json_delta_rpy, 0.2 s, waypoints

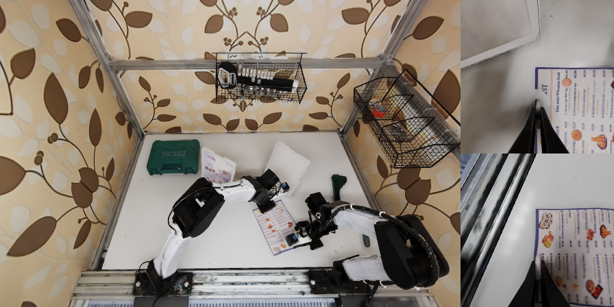R 127 -180 14, -19 49 -85, 94 35 0, 8. L 298 -96 15, 15 -38 -91, -93 -36 -1, 8. Camera -125 62 885, 63 0 -77, -1 -100 -1

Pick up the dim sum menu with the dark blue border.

{"right": {"position": {"x": 3.0, "y": -2.5, "z": 4.6}, "rotation": {"roll": -1.1, "pitch": -2.7, "yaw": 0.4}, "grip": 0.00}, "left": {"position": {"x": -6.3, "y": 0.9, "z": 12.8}, "rotation": {"roll": 0.6, "pitch": -0.1, "yaw": -0.1}, "grip": 0.00}}
